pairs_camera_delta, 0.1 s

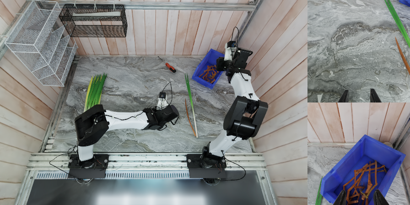R 377 -235 901, -2 -49 87, 100 1 3, 32. L 60 36 901, 23 -30 92, 97 8 -22, 27. Camera 895, 1 -48 -88

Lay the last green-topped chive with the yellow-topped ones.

R: position x=-20 y=+3 z=-37 rotation rx=+7.3 ry=-4.0 rz=-7.5 | L: position x=+71 y=+5 z=+6 rotation rx=+1.0 ry=-2.1 rz=+0.2 grip=+1
